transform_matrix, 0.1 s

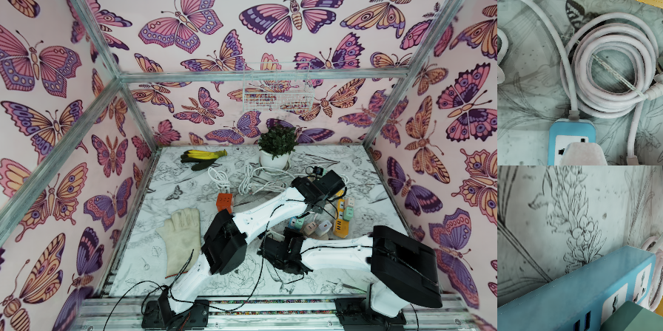R 242 -89 41, 73 -24 -64, 60 -22 77, 0. L 330 -146 134, 49 -20 -85, -39 -92 -1, 26. Camera -50 70 802, 64 0 -77, -1 -100 -1
right matrix: 0.324 0.596 0.734 0.242 0.946 -0.223 -0.236 -0.089 0.024 0.771 -0.636 0.041; gripper: 0.000
left matrix: 0.780 -0.392 0.488 0.330 -0.336 -0.920 -0.203 -0.146 0.529 -0.005 -0.849 0.134; gripper: 0.026

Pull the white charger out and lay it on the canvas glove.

right matrix: 0.318 0.689 0.651 0.225 0.948 -0.220 -0.231 -0.093 -0.015 0.690 -0.723 0.016
left matrix: 0.778 -0.396 0.489 0.328 -0.337 -0.918 -0.208 -0.148 0.531 -0.003 -0.847 0.141; gripper: 0.000
